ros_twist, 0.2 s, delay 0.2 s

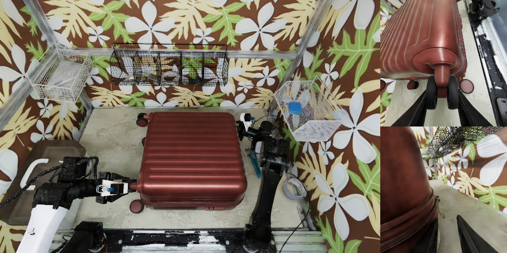R 528 -270 102, 41 91 0, 91 -41 -5, 31. L 154 179 208, 30 -71 -63, -90 0 -43, 46. Camera -110 -55 899, 62 0 -79, 0 -100 1

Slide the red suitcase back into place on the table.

right_twist: {linear: {x: -0.029, y: 0.006, z: -0.001}, angular: {x: -0.01, y: 0.03, z: 0.00}}
right_gripper: {position: 0.031}
left_twist: {linear: {x: -0.033, y: -0.001, z: 0.003}, angular: {x: 0.00, y: -0.03, z: 0.02}}
left_gripper: {position: 0.035}
